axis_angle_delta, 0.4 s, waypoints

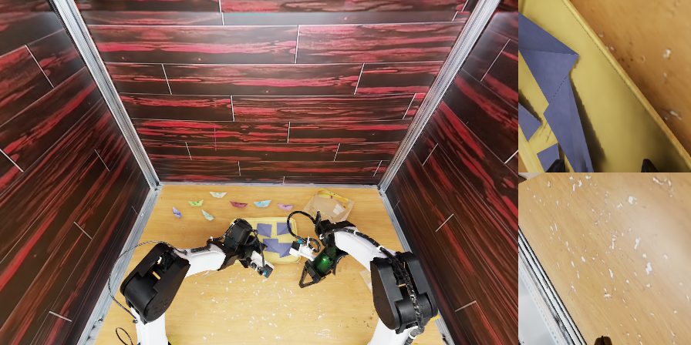R 219 -126 81, -40 58 -71, 45 -55 -70, 0. L 353 16 30, 37 -56 -74, -54 51 -66, 42. Camera -57 -1 888, 70 4 -71, 4 -100 -1

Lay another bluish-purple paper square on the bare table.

right position: 0.0 0.0 0.0
left position: 0.6 -0.5 0.8; rotation: -0.78 -0.45 -0.44 2.1; gripper: 4.2
